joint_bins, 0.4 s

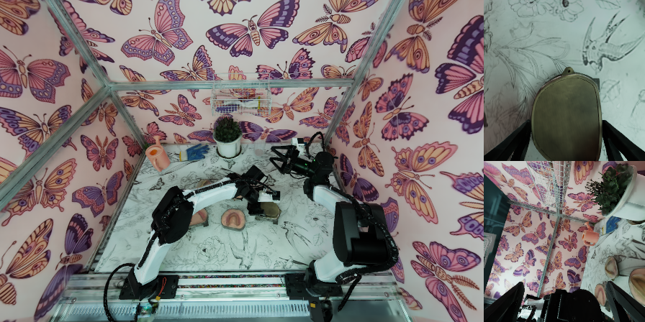R joints -3 95 50 54 -64 85, 411 -175 277, 48 87 7, 24 -6 -97, 95. L joints -49 131 104 -38 26 46, 290 -149 54, -10 -58 -81, -98 18 -1, 83. Camera -49 -48 798, 64 0 -77, -1 -100 -1

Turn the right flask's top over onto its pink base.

128 128 128 128 128 128 255 128 128 129 127 128 128 160
